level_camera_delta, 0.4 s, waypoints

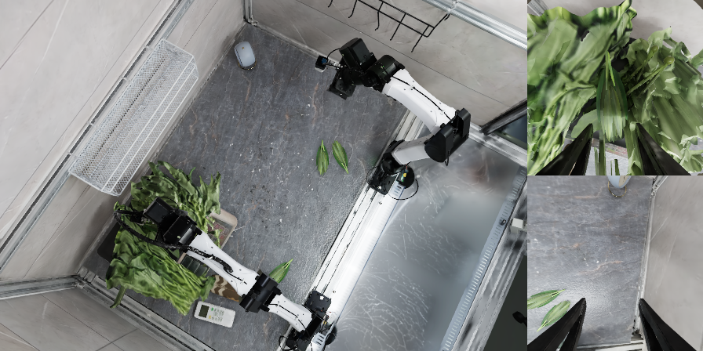R 233 1102 564, -33 88 34, 38 -20 90, 70. L -293 1125 92, -41 91 8, 22 1 98, 57. Camera 1312, 0 98 22, 100 0 0

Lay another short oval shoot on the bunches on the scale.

R500500500500500500501 L525448488500513506501
